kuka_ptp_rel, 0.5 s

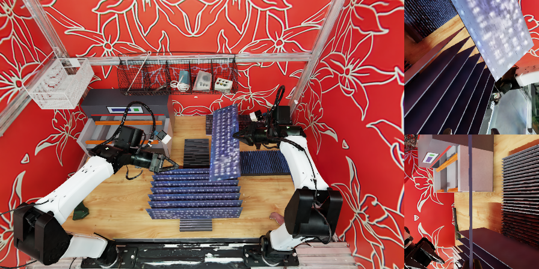R joints -3 89 81 -47 -56 29, 373 -190 272, 39 81 -45, 0 -48 -87, 2. L joints -22 81 67 -39 57 -8, 253 50 248, 0 -90 -43, -57 -35 75, 27. Camera -125 -60 873, 64 1 -76, -1 -100 -2

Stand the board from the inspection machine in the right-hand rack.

R: PTP_REL {A1 -5.67, A2 6.88, A3 14.61, A4 -16.28, A5 9.54, A6 -14.45}
R: GRIP(0.0)
L: PTP_REL {A1 -7.22, A2 0.91, A3 5.22, A4 -8.52, A5 -8.51, A6 9.10}
L: GRIP(27.8)
